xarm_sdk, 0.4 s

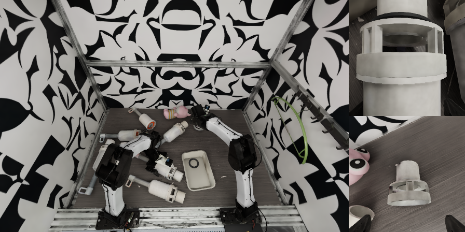R 524 -161 114, 59 -20 -79, -43 -90 -9, 87. L 241 99 40, -33 -40 -85, -86 51 9, 83. Camera -91 66 900, 65 -5 -76, -3 -100 4
right.set_servo_cartesian([523.8, -161.1, 114.1, -173.2, -37.6, -29.6])
right.set_gripper_position(843)
left.set_servo_cartesian([240.7, 99.3, 39.9, 173.9, -31.0, -117.6])
left.set_gripper_position(804)

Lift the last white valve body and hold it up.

right.set_servo_cartesian([536.7, -165.7, 71.9, -172.3, -40.5, -28.1])
right.set_gripper_position(850)
left.set_servo_cartesian([254.9, 111.7, 109.0, 175.2, -31.4, -118.1])
left.set_gripper_position(796)
